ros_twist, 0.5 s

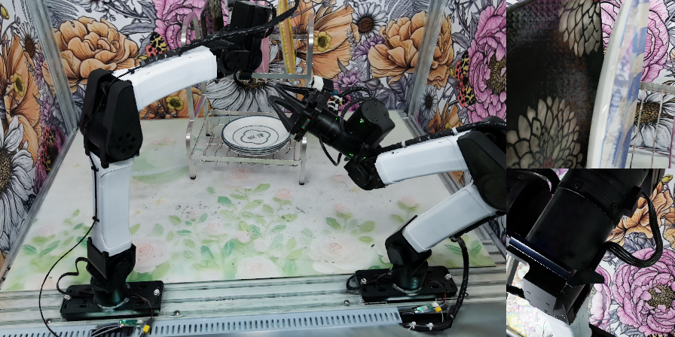R 209 -48 361, 38 82 44, 33 32 -89, 35. L 431 42 395, 97 18 -16, 17 -98 -3, 5. Camera -556 42 763, 79 -4 -61, -6 -100 -1

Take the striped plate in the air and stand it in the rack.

right_twist: {linear: {x: 0.000, y: 0.000, z: 0.000}, angular: {x: 0.00, y: 0.00, z: 0.00}}
right_gripper: {position: 0.036}
left_twist: {linear: {x: 0.001, y: -0.002, z: -0.024}, angular: {x: 0.00, y: 0.01, z: 0.00}}
left_gripper: {position: 0.000}
